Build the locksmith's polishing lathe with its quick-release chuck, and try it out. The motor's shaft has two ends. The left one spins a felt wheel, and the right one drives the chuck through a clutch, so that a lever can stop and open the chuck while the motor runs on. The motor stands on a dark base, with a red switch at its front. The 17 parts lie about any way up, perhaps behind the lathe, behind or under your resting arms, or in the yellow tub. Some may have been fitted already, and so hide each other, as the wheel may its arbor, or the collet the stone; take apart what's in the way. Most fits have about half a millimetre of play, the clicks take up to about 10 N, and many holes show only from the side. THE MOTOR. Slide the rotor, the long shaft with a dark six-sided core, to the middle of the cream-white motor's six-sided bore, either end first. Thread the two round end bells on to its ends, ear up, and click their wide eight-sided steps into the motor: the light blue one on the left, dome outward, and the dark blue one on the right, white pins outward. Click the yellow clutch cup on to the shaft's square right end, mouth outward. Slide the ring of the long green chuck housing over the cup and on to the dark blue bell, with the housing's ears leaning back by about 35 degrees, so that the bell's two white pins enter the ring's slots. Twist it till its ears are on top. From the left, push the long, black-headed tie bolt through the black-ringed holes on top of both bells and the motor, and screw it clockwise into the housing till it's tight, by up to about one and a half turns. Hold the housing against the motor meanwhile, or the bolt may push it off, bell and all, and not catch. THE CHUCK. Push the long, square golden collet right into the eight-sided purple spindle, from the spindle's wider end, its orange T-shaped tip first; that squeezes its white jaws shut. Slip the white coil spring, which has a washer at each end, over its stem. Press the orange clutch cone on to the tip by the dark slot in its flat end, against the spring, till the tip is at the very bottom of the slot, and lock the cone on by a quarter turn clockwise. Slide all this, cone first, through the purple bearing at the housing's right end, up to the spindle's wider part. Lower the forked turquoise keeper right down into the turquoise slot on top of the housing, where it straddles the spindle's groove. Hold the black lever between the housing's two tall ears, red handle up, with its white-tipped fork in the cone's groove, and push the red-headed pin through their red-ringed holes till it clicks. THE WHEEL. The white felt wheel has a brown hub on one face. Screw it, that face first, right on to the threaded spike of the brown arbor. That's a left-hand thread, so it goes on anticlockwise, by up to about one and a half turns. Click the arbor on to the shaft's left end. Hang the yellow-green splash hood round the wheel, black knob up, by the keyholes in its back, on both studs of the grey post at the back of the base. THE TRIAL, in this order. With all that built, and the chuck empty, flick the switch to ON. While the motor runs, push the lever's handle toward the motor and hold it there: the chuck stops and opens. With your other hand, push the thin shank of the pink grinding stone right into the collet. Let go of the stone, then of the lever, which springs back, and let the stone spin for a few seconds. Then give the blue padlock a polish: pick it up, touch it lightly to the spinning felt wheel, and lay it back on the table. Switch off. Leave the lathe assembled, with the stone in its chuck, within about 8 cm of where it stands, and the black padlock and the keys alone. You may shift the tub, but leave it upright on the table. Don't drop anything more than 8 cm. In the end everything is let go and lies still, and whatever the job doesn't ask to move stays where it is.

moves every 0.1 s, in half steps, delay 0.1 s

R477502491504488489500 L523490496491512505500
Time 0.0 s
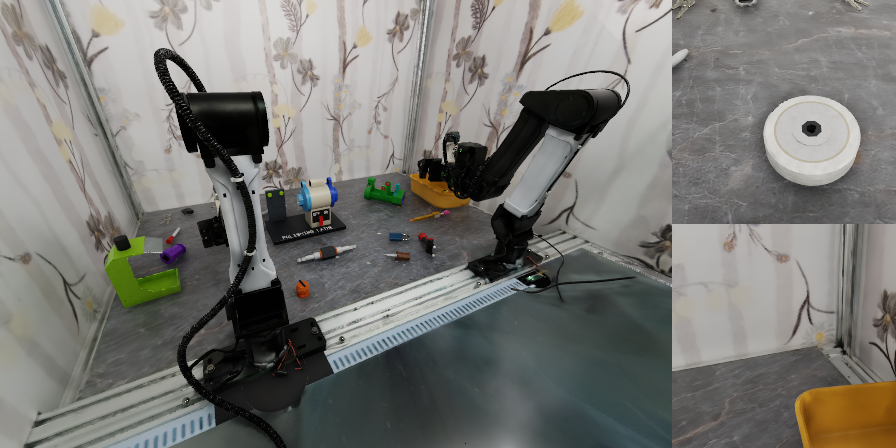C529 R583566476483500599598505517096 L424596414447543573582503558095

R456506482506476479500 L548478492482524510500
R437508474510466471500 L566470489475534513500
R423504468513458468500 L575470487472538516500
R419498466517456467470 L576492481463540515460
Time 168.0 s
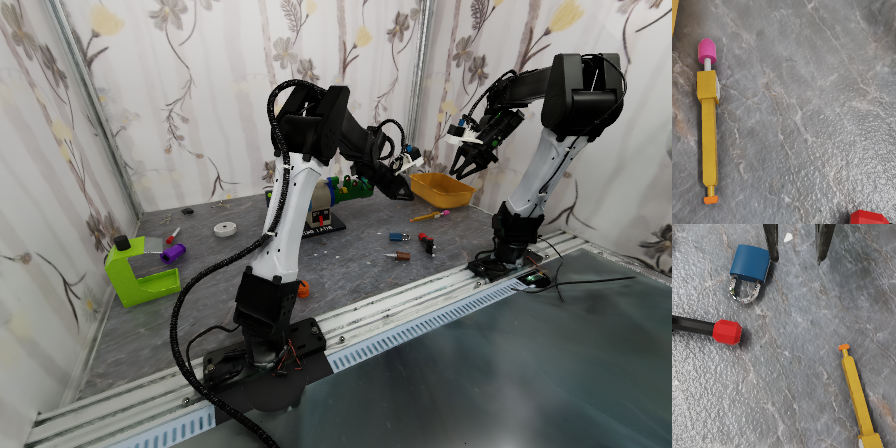C529 R584565435439578492485499599032 L560586433578561513520495402026

L508566569511474519500
L505564569513474518500
L503564566513476518500
L500560562514478517500
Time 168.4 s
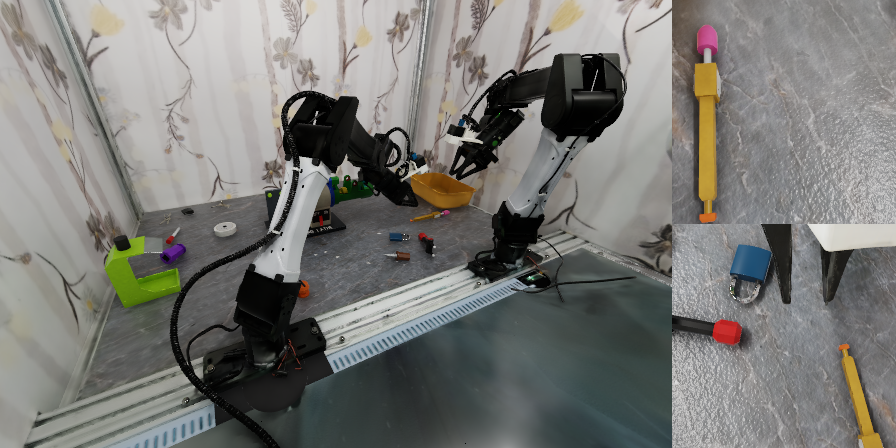C529 R584565435439578492485499599032 L563591435577563514522494403026

L500554562516478516500
L499548561516478516500
L499548558517478514500
L499548558517480514500
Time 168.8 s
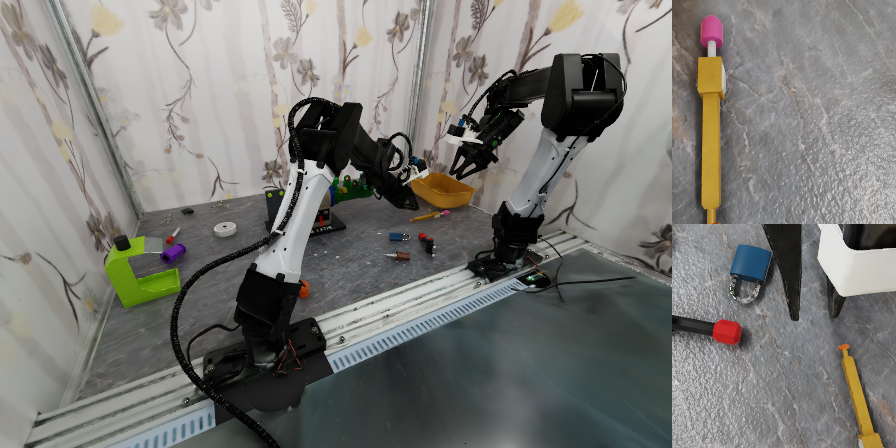C529 R584565435439578492485499599032 L564593437576563514523494403026

L499550558516480516500
L495546556516480516500
L491542552516480516500
L487540547516480516500
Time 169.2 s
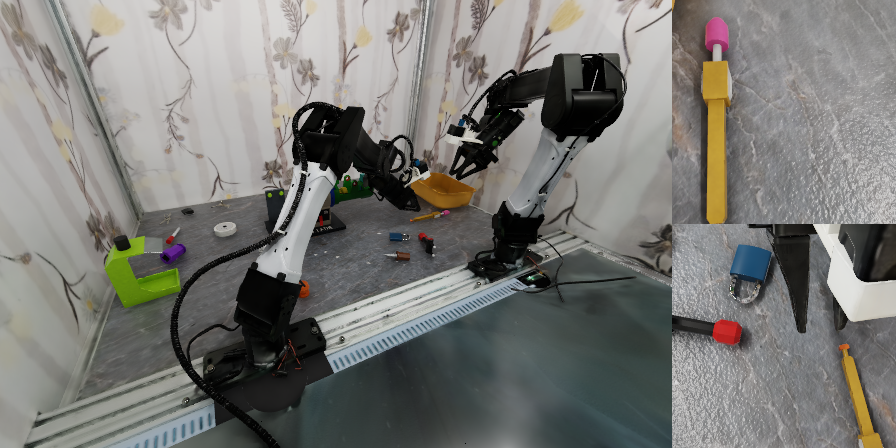C529 R584565435439578492485499599032 L566595439576563515524494403026

L487538547516480516500
L489538546514480514500
L489538546514480514500
L489534543514482514500
L487526537512484514500
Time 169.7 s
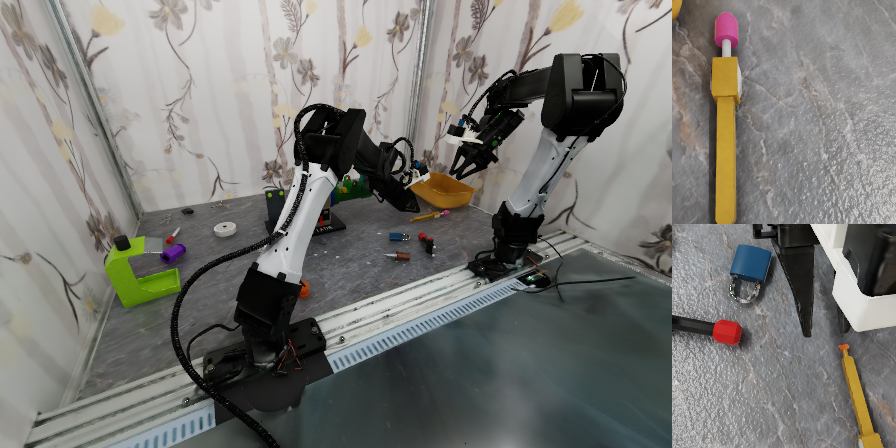C529 R584565435439578492485499599032 L566598441574565518526497404026

L486512530512486511500
L489500525509490508500
L491498518507492505500
L494498508503496503500
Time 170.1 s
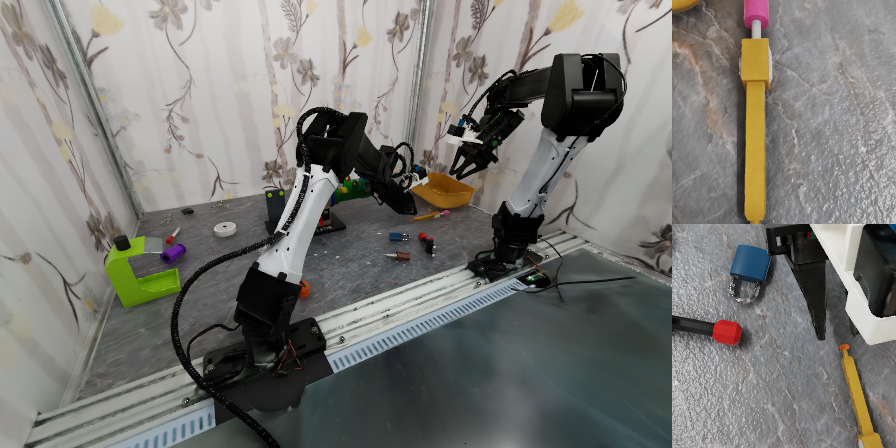C529 R584565435439578492485499599032 L565600444571566524531502405026

L495500504
hold
hold
hold
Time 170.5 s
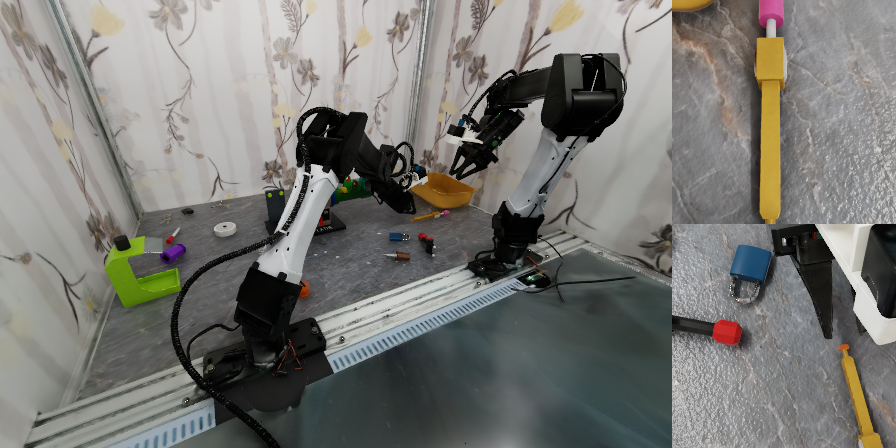C529 R584565435439578492485499599032 L565600445570567526532503405026

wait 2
L499500496
L501502494
L501502494
L501502494
L499502496
hold
L514516507498498501500
L523528515
L529538523497496500500
